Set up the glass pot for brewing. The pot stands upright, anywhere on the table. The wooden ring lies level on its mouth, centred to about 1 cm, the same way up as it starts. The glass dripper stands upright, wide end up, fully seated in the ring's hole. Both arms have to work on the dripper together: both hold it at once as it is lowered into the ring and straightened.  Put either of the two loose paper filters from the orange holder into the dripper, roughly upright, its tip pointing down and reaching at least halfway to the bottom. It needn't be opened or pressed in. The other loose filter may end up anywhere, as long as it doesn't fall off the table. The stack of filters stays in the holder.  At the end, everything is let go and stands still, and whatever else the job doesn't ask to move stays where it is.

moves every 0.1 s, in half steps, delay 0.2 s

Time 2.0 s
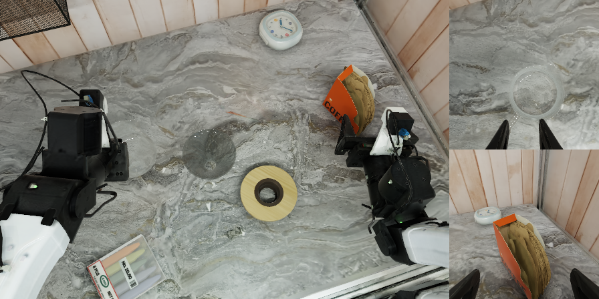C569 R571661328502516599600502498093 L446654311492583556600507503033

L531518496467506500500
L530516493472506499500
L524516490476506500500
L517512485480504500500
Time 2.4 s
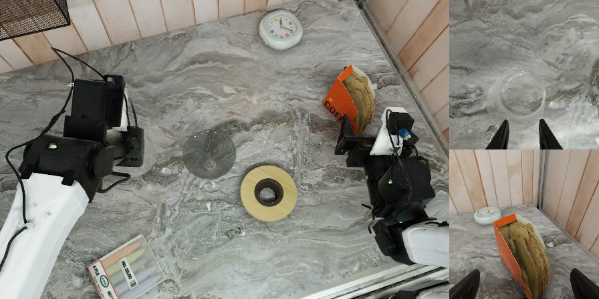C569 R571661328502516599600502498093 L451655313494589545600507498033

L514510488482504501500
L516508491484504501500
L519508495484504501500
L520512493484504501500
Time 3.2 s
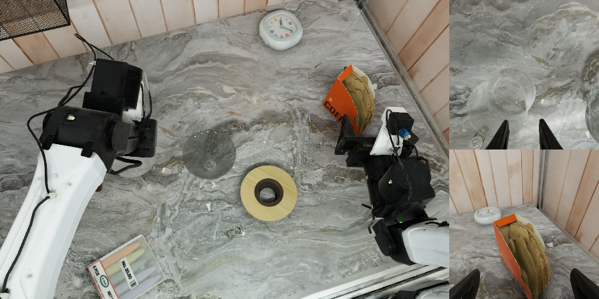C569 R571661328502516599600502498093 L455657315496593536600506494033

L502504488492502501500
L502502490494500501500
L501504492
L501506494
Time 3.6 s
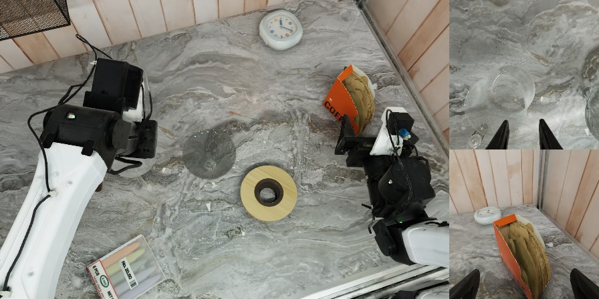C569 R571661328502516599600502498093 L455657314496594534600506494033

L503504496
hold
hold
hold
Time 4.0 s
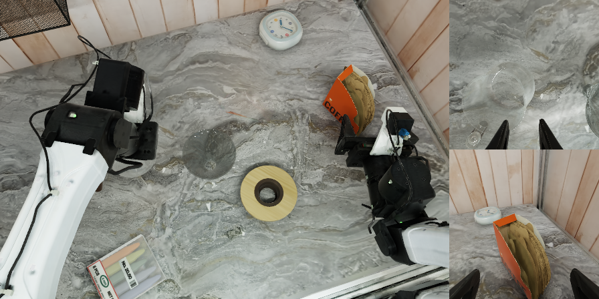C569 R571661328502516599600502498093 L456658313496595532600506494033

hold
L499512508
L499526514
L498538520
L498544520
L497542518
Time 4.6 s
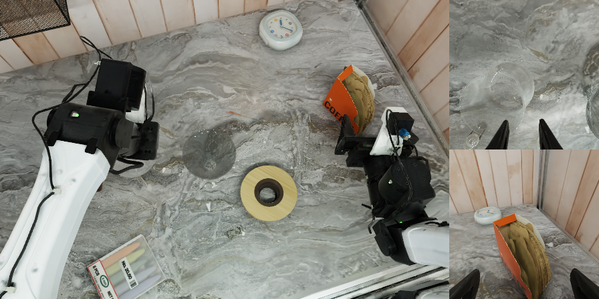C569 R571661328502516599600502498093 L456660314496595532600506494033

L495536513
L496530511
L496528509
L495530507
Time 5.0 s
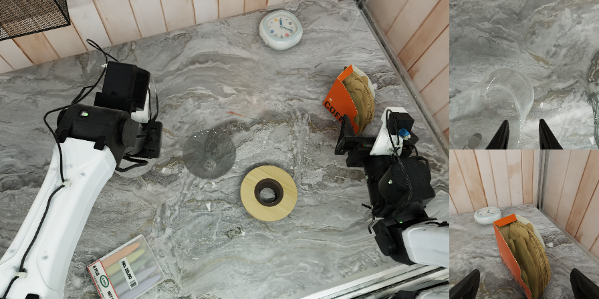C569 R571661328502516599600502498093 L456664316496594533600506494033

L493532507
L493534505
L495532505
L495526503
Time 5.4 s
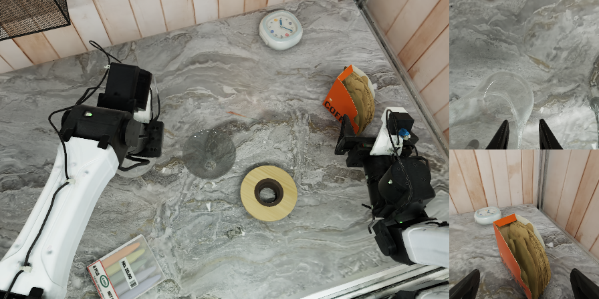C569 R571661328502516599600502498093 L457666318496594533600506494033

L494520501
L494516499
L494514499
L494514499
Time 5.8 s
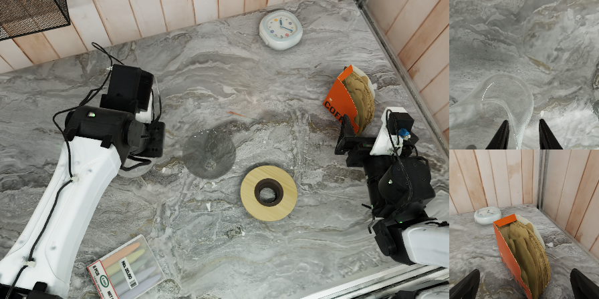C569 R571661328502516599600502498093 L457668318496594533600506494033

L494514499
L496512497
L496508499
L496504499
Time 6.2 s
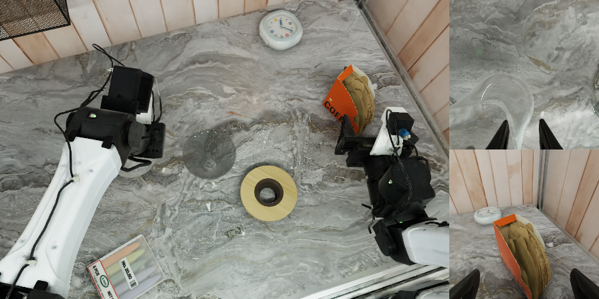C569 R571661328502516599600502498093 L457669318496594533600506494033

hold
hold
hold
hold
hold
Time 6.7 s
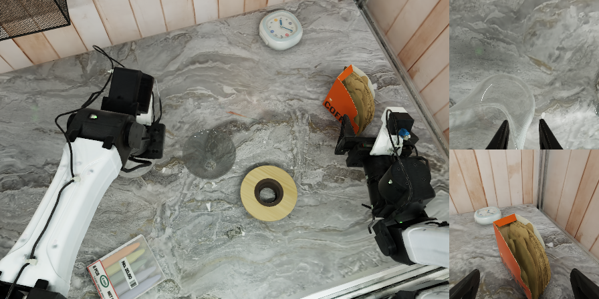C569 R571661328502516599600502498093 L456669318496594533600506494033

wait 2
L500500498500500500467
L500498498500500500467
L500500498500500502488
L500498498500500502492
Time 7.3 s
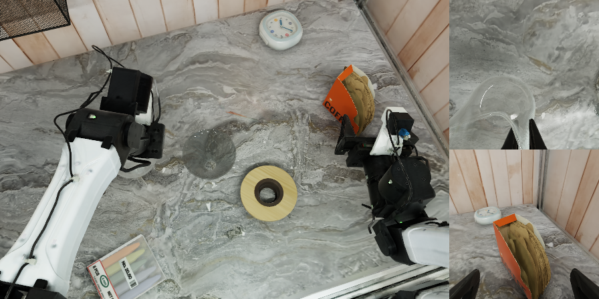C569 R571661328502516599600502498093 L456669318497594533600506493009

L500498500500500502492
L500498498500500502492
L501482496
L501466492
L512464466
L522464445
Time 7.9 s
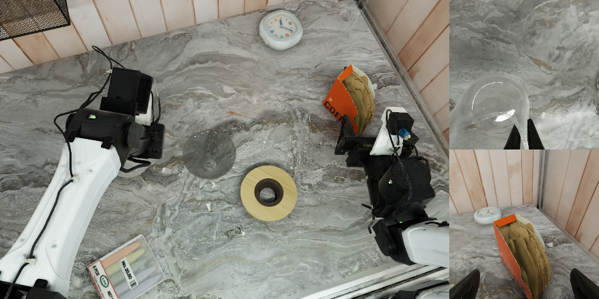C569 R571661328502516599600502498093 L456669317497595532600506493009

L532464425
L540464414
L532462449509498498492
L527462464513496496492
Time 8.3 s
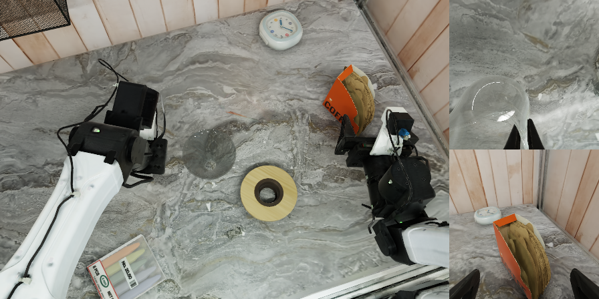C569 R571661328502516599600502498093 L460670305495596527599507491009

L522462471515494497492
L521460465515494497492
L517460475513496498492
L517464485514496499492
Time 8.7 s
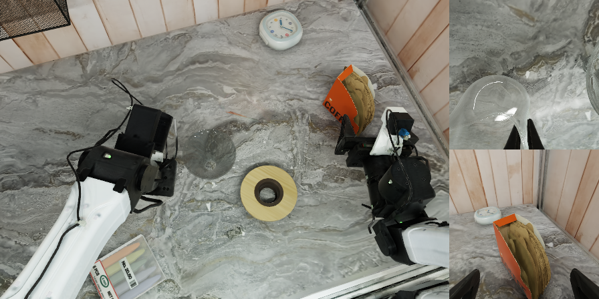C569 R571661328502516599600502498093 L463670297495596527599507492009

L512468492514496499492
L510470490514496499492
L510472490513496498492
L509474494513496498492
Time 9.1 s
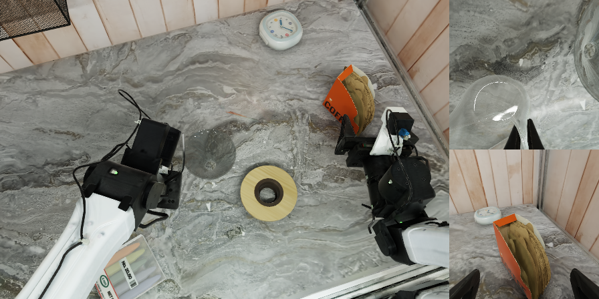C569 R571661328502516599600502498093 L465670293495596528599507492009

L506480499511496498492
L504486503509498498492
L504492503509498498492
L504494503509498498492
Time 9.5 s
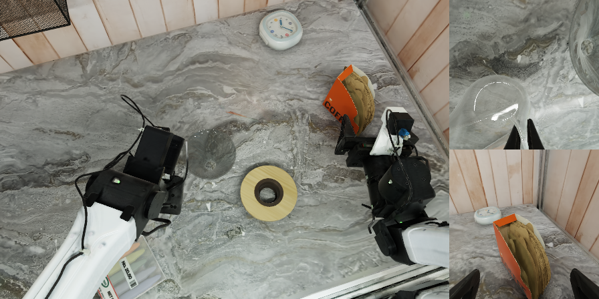C569 R571661328502516599600502498093 L466670292495595529599508492009

L503494505507498497492
L505494505507498497492
L505494505507498497492
L505494505506498499492
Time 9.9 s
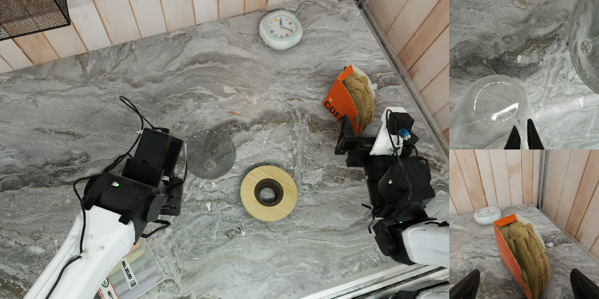C569 R571661328502516599600502498093 L466670292495595531599507493009

L505494505
L504494503
L504494503
L502496500
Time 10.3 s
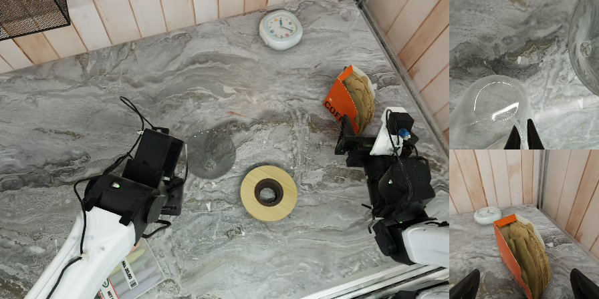C569 R571661328502516599600502498093 L466670292495595532599507493009

L502496500
L502496500
L502496500
L502496500
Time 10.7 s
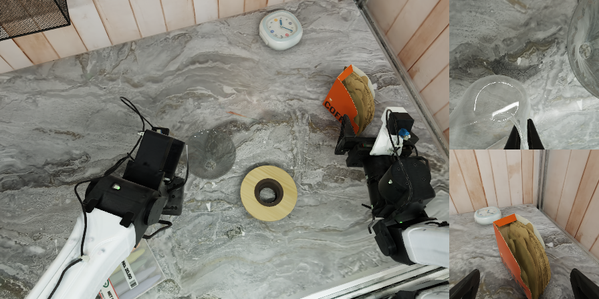C569 R571661328502516599600502498093 L466669292495594533600507494009

L502496500
L500496500
L500496500
L500496500
hold
L500496500500500498540
L500496500500500498540
L500496500500500498530
L500498500500500498505
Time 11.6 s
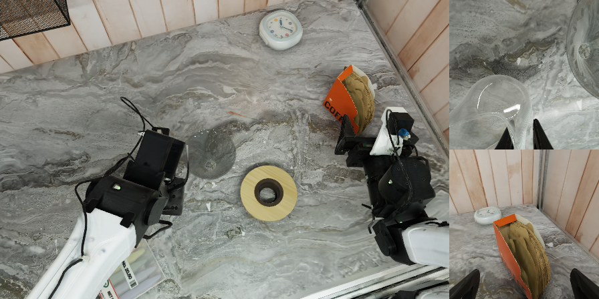C569 R571661328502516599600502498093 L466669292495594533600507494047

hold
hold
hold
hold
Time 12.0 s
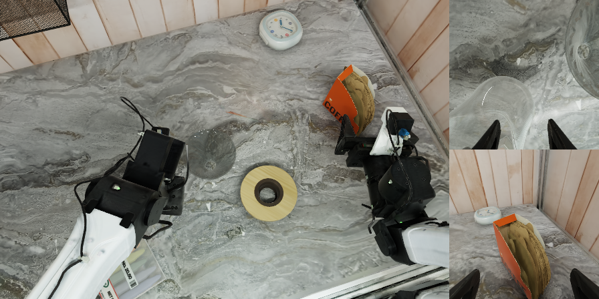C569 R571661328502516599600502498093 L467669292496594533600507494051

R491504492494496501500 L501484494
R483506485486494499500 L500466488
R469510470474488499493 L501440482498500500500
R453516457463482501493 L504420480496502497500
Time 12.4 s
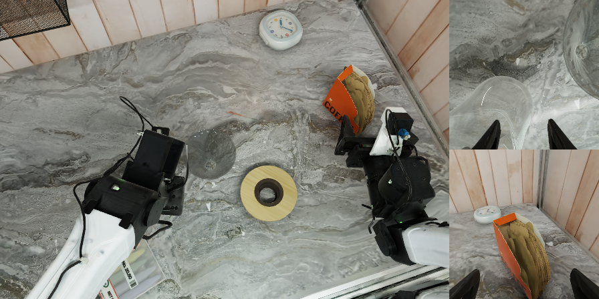C569 R571661328502519598600501498093 L467668292496594533600506494051

R444532449453478501491 L513422508495504483480
R443548445443478500495 L517438530489508470480
R442560438438476497493 L520476546483512462490
R443562435434476496495 L516516554477516459500
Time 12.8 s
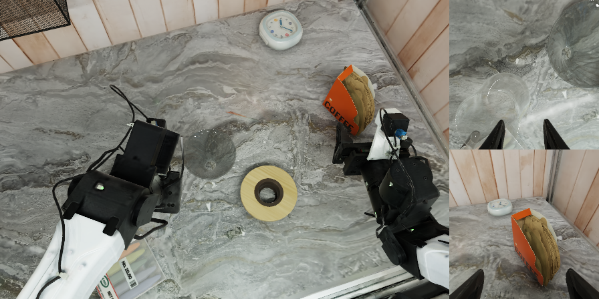C569 R564659322492531595600503508082 L469654293504593535600499492032

R444558431436476496492 L523548551471520458500
R446554427436478496494 L532550549472522454500
R447550425438478497492 L535542551476522453500
R449542423439478499495 L535542551480520452500
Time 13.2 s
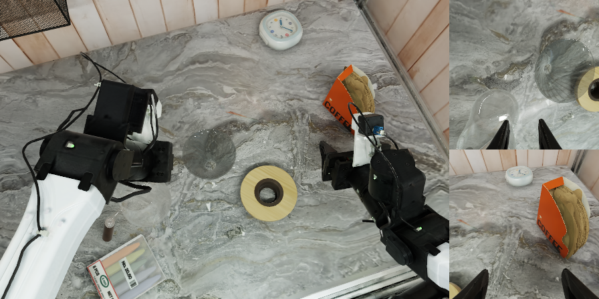C569 R554664314481555581598505520073 L469655304524593527597478489032

R449538425441478499492 L530548536483518460500
R454538428443480498494 L527552521485516469500
R464534440454486498500 L523544508488512477500
R471528446460488499495 L518526503493510484500
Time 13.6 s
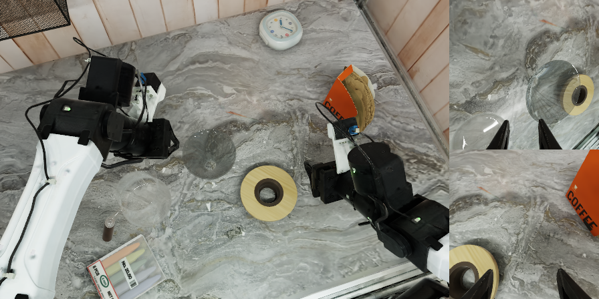C569 R545668305473574562595510530063 L472660312543588520590459486032

R476520453465490500495 L511516504496506489500
R477514461471490501500 L507514505495504493500
R478510465476492500500 L503516505497504495500
R481510470478492500500 L503518505497504495500
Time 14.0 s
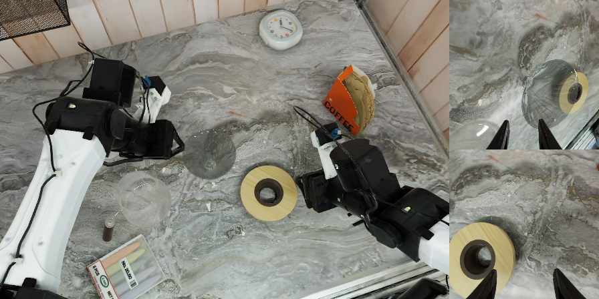C569 R541671300470583548593515533058 L474662312548586517588455484032

R486506475482494499500 L502522502494504497500
R488506477484496499500 L501520504494502497500
R486504477484494499500 L500514502
R484506477484494501500 L500506498
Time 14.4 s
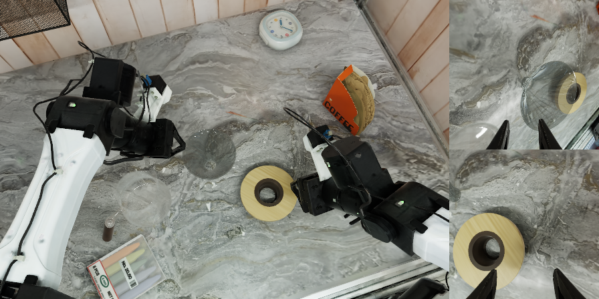C569 R539672297469586541592517535058 L474663313549586516587453484032

R486506477484494501500
R491504480488496500500 L500496500
R493502484490498500500
R494500489492498501500
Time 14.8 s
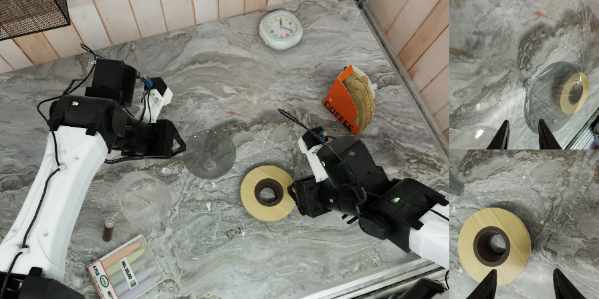C569 R537673295468587536591519536058 L474664312550586514587452484032

R496500491492498501500
R496500491494500499500
R498500491494500499500
R498500491
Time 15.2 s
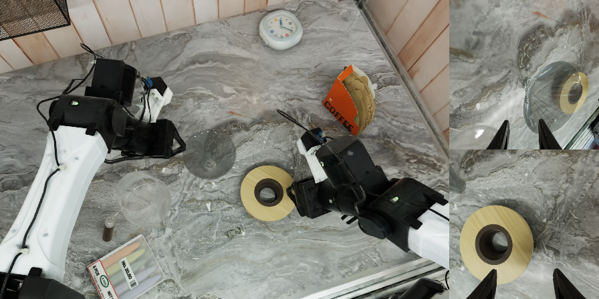C569 R537673295467588535591519536058 L474664312550586514587452484032

R501500494
R501502496
hold
hold
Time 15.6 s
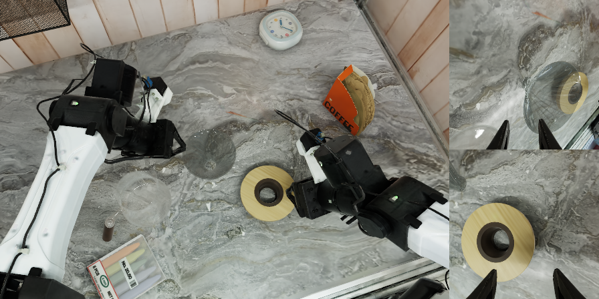C569 R537673294468589533591520536058 L474664312550586514587452484032

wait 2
R489512506 L511514508
R482524511 L521528516
R482522511 L521530516
R483522517 L521538516
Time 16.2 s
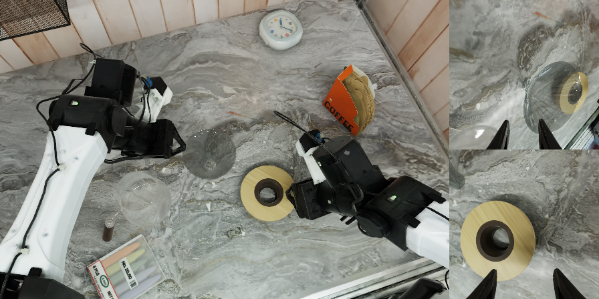C569 R536675293469590531591519536058 L474664313550585515587452484032

R482522521506502503500 L524536511
R484530521 L525534509
R487530518 L523536506
R492520513 L518536503
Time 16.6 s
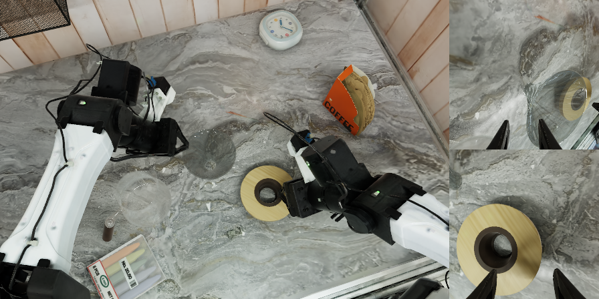C569 R533679295468590531591520536058 L476667315550585516586452484032

R494518511 L513536498
R499520508 L509532496
R499524506 L509530496
R501526506 L509528496
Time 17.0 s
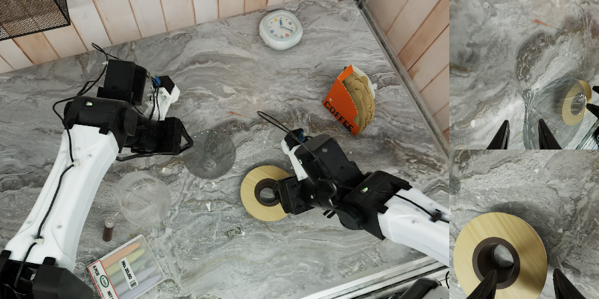C569 R531681297467589532591521536058 L477668316550585517586452483032

R501528504 L509528496
R504522503 L507524495
R506518501 L503516496
R506512499 L498506500
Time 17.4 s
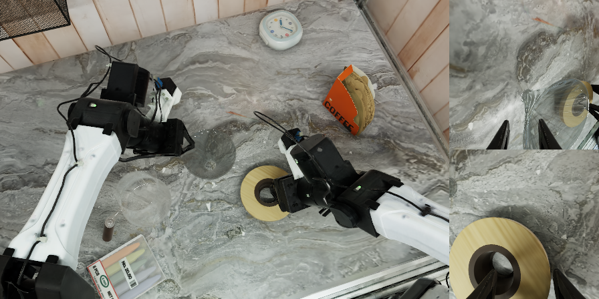C569 R530683298467589532591521536058 L479671316550585515586452484032

R508512499
R509514498
R509514496
R509512498
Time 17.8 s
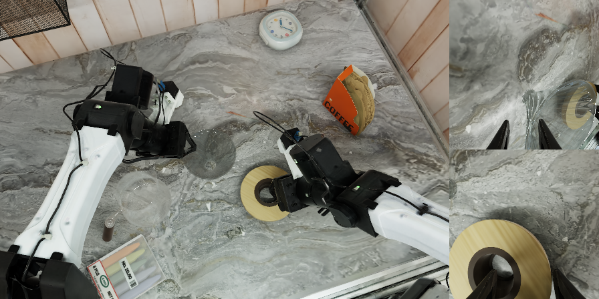C569 R530683299466588532591521536058 L479672316550586515587453485032

R504506499
hold
hold
hold
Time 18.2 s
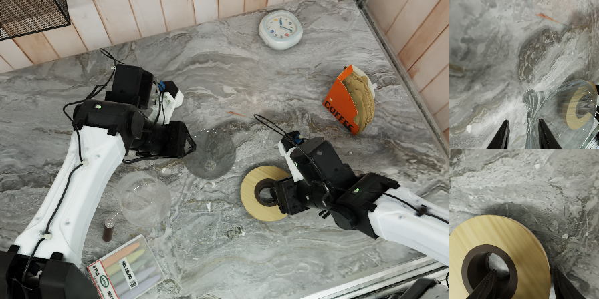C569 R530685298467589532591521536058 L479672316549586515587453485032

hold
hold
R500500498500500500460 L500498500500500500468
R500500500500500500460 L500498500500500500468
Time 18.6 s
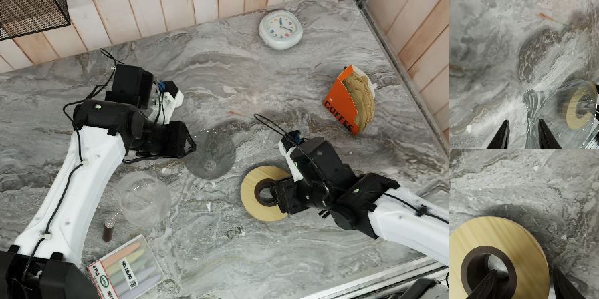C569 R531685298467589533591520536058 L479672316549586515587453485032

R500500498500498500461 L500498500500500500489
R500500498500498500461
R500500498500498500461
hold
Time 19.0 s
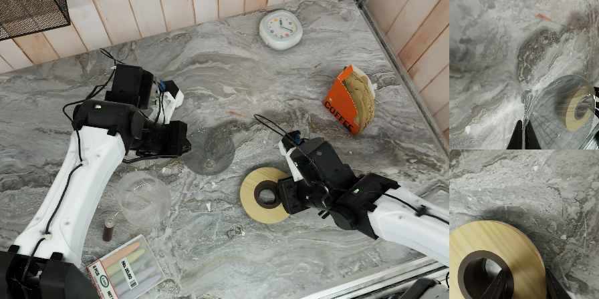C569 R530685298467589533591520536040 L479672316550585515586452485005

L498480498
L498462498
L492442478
L490424464502498498496
L493428462505498497496
